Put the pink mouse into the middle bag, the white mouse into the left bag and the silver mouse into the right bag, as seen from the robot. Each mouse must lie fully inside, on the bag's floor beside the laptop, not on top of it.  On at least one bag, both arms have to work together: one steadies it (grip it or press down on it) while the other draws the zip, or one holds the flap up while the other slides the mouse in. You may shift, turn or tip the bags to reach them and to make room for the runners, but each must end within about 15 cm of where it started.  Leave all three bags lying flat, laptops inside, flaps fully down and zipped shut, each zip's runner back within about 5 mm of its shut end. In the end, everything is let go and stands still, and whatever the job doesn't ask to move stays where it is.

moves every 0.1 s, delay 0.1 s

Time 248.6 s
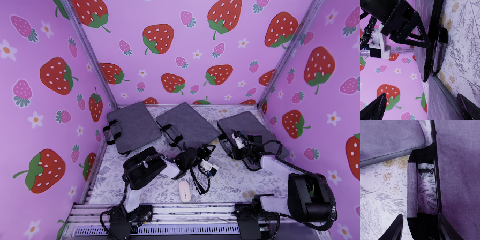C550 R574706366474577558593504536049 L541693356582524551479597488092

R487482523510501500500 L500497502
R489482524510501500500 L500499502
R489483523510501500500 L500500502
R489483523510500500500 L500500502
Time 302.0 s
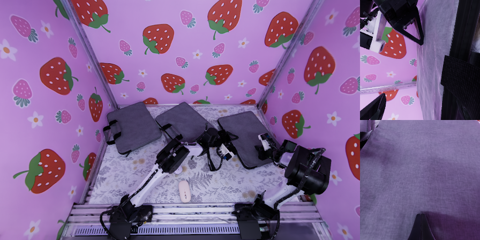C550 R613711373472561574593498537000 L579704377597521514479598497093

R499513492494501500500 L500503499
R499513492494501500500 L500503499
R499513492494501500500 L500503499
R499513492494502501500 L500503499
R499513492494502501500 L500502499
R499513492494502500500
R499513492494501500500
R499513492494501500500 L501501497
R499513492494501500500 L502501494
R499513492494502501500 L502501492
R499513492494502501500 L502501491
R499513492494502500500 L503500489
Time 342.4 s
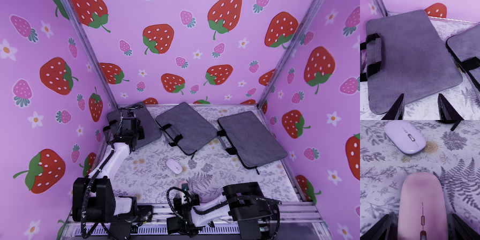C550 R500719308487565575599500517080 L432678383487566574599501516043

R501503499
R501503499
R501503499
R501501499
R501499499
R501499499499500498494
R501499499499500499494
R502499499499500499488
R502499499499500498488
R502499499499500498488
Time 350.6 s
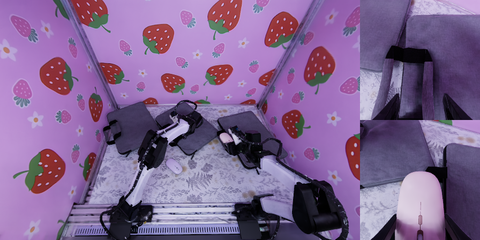C550 R566693370467566568590500544058 L487700402456571555580502560057

R500503497
R500504497
R500503498
R500503498
R500503498
R501503498 L500506507
R500503498 L501512514
R500503498 L502512514
R500503497 L502512514
R501503498 L501509512
R500503498 L502507511503499498500
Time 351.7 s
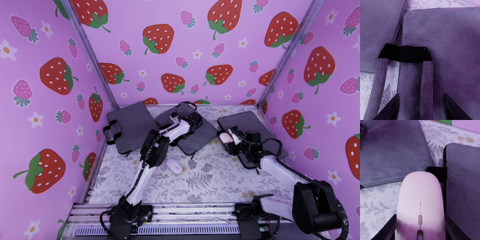C550 R566694370467566568590500544058 L487705404455571554580505559057

R500502498 L503508510503499498500
R499501499 L503506508503499498500
R500501499 L502505507503499498500
L501505506503499498500
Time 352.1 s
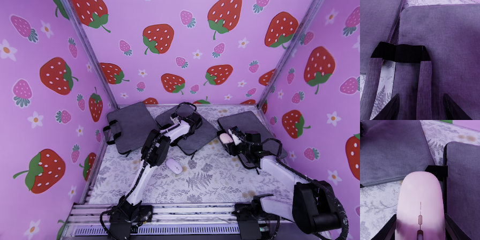C550 R566694370467566567590500544058 L487707405456571555580504560057

L501507505
L499510504
L499513503
L498514502
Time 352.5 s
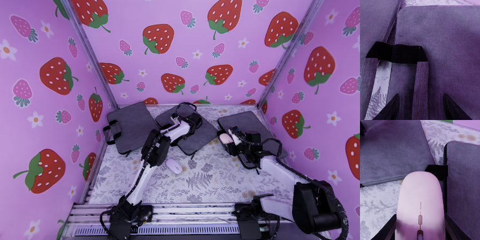C550 R566694370467567567590501544058 L488708406457571556580502560057

L498511502
L498507502
L498504503
L498504502
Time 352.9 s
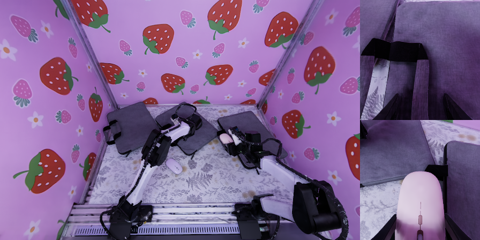C550 R566694370467567567590501544058 L488710406457571556580502560057

L498504502
L498504502
L498504501
L499504500
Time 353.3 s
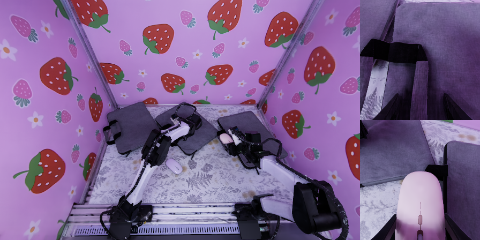C550 R566694370467567567590501544058 L488710406457571556580501560057

L499504499
L499503499
L499503499
L499503499
L499503499
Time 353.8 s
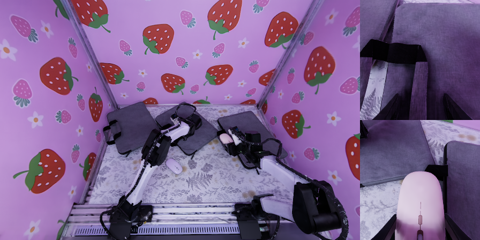C550 R566694370467567567590501544058 L488710407457570557580501560057

L499503499
L500503499
L500502499
L500502498
L500502498
L500502499
L500502499
L500502499
L500502499
L500502499
L500501499
L500499499
L500500499499500500494
L500500499499500500494
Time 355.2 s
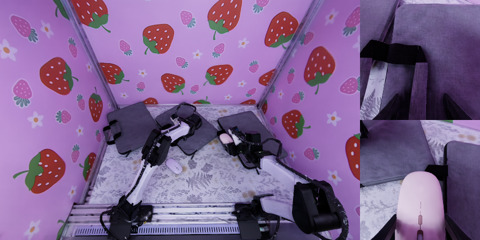C550 R566694370467567567590501544058 L488710407456570557580501560055

L500500498499500500488
L499500498499501500488
L499500498499501500488
L499500498499501500488
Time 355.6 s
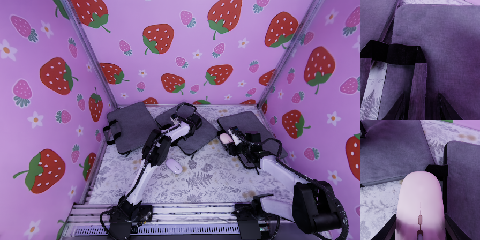C550 R566694370467567567590501544058 L488710407456570557580500561039

L500500498499501500488
L500500498499501500488
L500500498499501500488
L501499499499501499488
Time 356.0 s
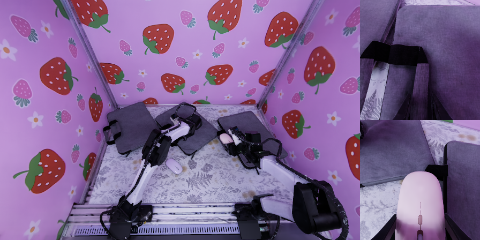C550 R566694370467567567590501544058 L487710407455569556579503561022

L503500500500501498488
L504500500500501497489
L504500500500501497494
L504500500500501497494
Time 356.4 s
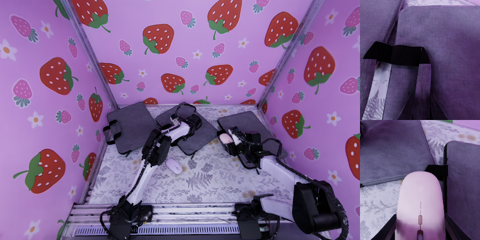C550 R566694370467567567590501544058 L486710407454569556579503561020

L506499500500502497494
L508498500500504497504
L511498501500506497500
L514498502500509497500
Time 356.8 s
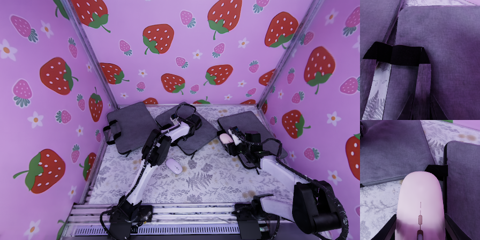C550 R566694370467567567590501544058 L486710407455569557580503560020

L519498504499511498500
L522498507499513497500
L525498509498516498500
L528499510498518498500
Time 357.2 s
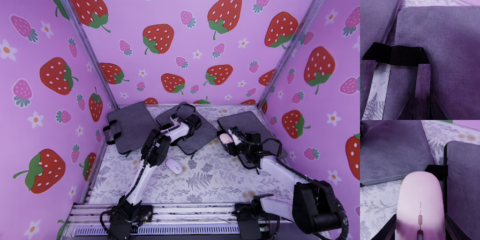C550 R566694370467567567590501544058 L487710408457568559582503558020

L532499509498519498500
L535499508498521498500
L538499508497522498500
L539499507497522498500
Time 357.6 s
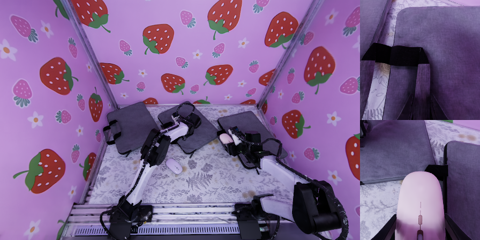C550 R566694370467567567590501544058 L489710411462568563586502551020

L537499504497519498500
L536499503497518498500
L535499503497518498500
L537499503497518498500
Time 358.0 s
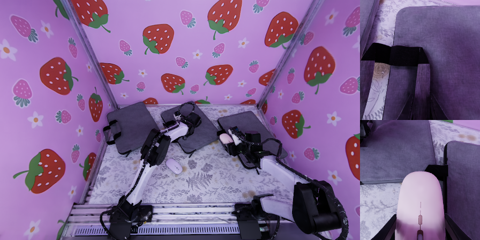C550 R566694370467567567590501544058 L492710413466569565590502544020

L535499502497517498500
L535500501497517498500
L536499501498517499500
L535499501498516499500
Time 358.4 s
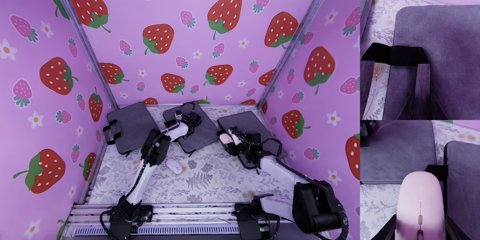C550 R566694370467567567590501544058 L494710414469569566592503540020

L533499500498515499500
L531500498498514498500
L530499497498513498500
L530500496498513499500
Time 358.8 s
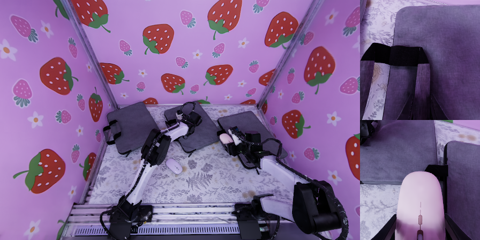C550 R566694370467567567590501544058 L495710415471569567593503538020

L529500496498512499500
L527500496498511499500
L523500496498509499500
L516500496498506499500
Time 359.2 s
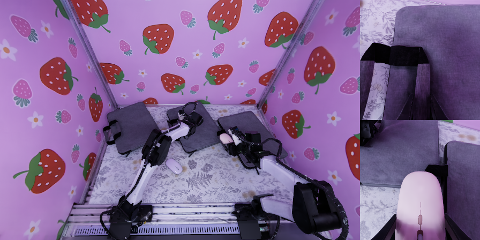C550 R566694370467567567590501544058 L500710415476569568595503530020

L507500497498503499500
hold
L494500501
L494500501
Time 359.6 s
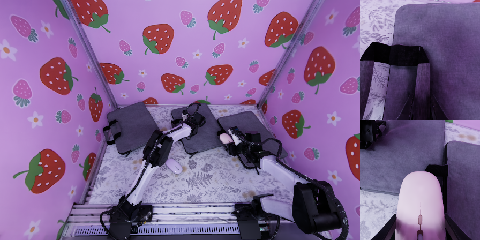C550 R566694370467567567590501544058 L503710414480570568597503525020

L495499502
L495499502
L495499502
L495499502
L495499502
L495499502
L496499502
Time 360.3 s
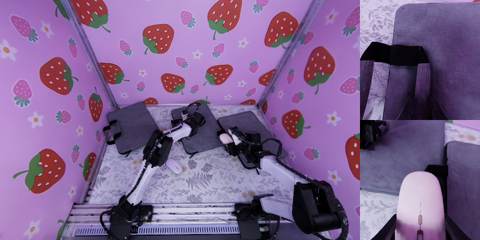C550 R566694370467567567590501544058 L503710414480571568597502525020

L496499502501498499522
L496500501501498500522
L496499501501498500515
L496499500
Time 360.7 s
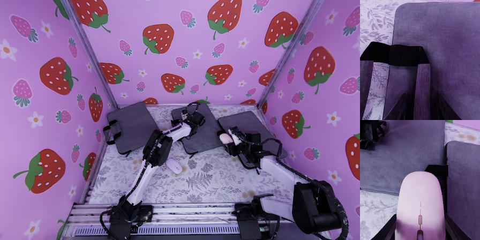C550 R566694370467567567590501544058 L503710414481572567597501526040

L496499501
L496499501
L496484500
L496469500
L497467500
L498455499503498501500
L499442499506498500500
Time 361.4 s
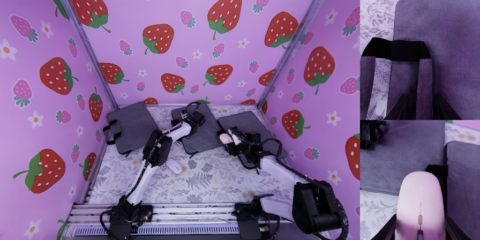C550 R566694370467567567590501544058 L503710411481576562597505524041

L504443488509498499500
L510446477511497498500
L513451468512497497500
L509456479513497498500
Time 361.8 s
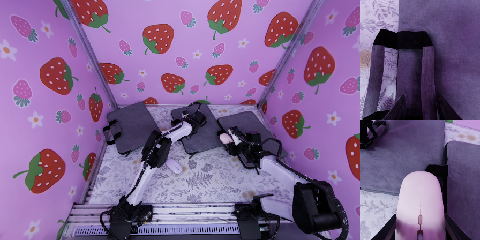C550 R566694370467567567590501544058 L505706402481578559597507522041

R491501510 L505460481513495498500
R483502520 L503462482514494498500
R476502530 L503461476515493498500
R483500527 L505459483516494498500
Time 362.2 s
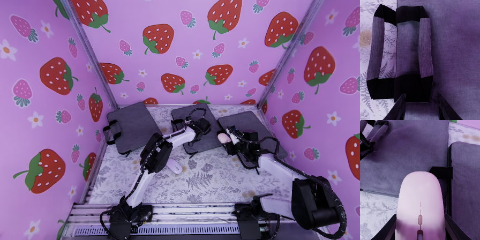C550 R561695373465568564588502547058 L507708390480579558597508522041

R485498529502504499500 L508458482516495497500
R484499531503504499500 L507460481516495497500
R479501536502503499500 L505462475515494497500
R484502528502504500500 L505461483515495497500
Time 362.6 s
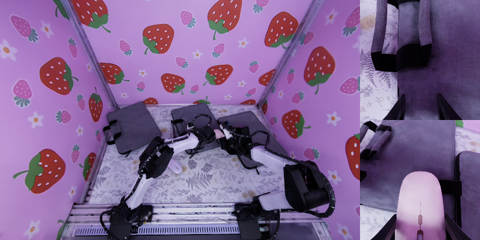C550 R554695381464568564588501547058 L511707379480579559597508522041

R484501529502504500500 L506464483515495497500
R481501532502504500500 L506468481515496497500
R477502537502504499500 L506471478514496497500
R475503538502504499500 L510476481514501496500
